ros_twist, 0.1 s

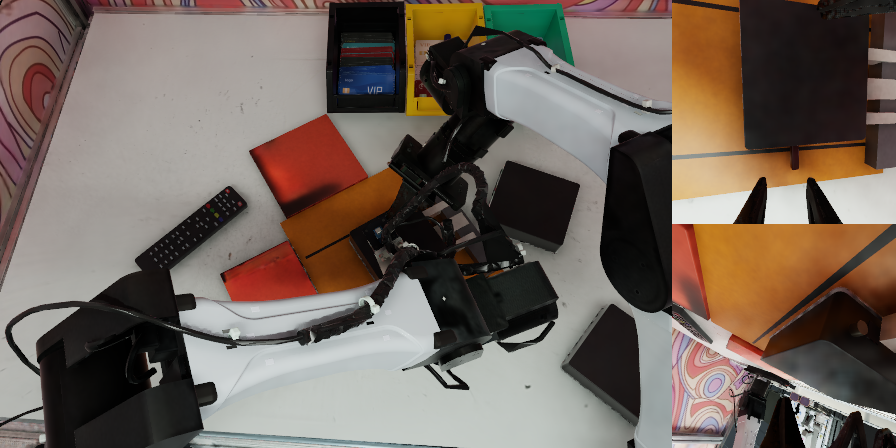R 322 -30 70, -35 58 -73, -50 -78 -38, 0. L 209 -66 54, 43 2 -90, 50 -84 22, 26. Camera 18 3 696, 42 6 -91, 2 -100 -5

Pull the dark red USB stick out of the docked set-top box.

right_twist: {linear: {x: 0.000, y: 0.000, z: 0.000}, angular: {x: 0.00, y: 0.00, z: 0.00}}
right_gripper: {position: 0.000}
left_twist: {linear: {x: 0.000, y: 0.000, z: 0.000}, angular: {x: 0.00, y: 0.00, z: 0.00}}
left_gripper: {position: 0.026}
